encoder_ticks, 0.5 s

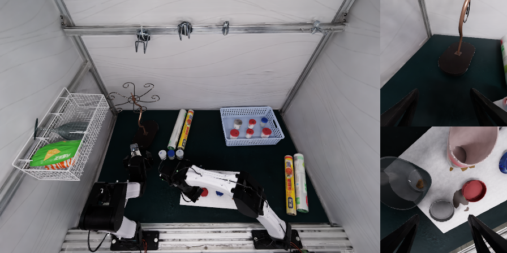R joints 65 131 110 -72 9 105, 203 71 41, 12 -13 -99, -64 -77 2, 87. L joints -3 89 21 44 -20 -5, 380 345 76, 87 30 -38, 30 -95 -6, 94. Camera -83 62 905, 62 0 -78, -1 -100 -1
2785,3537,3294,1223,2155,3244,87,2015,3061,2291,2552,1823,1990,94

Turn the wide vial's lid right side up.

2781,3545,3245,1299,2164,3234,86,2015,3061,2291,2552,1823,1990,94
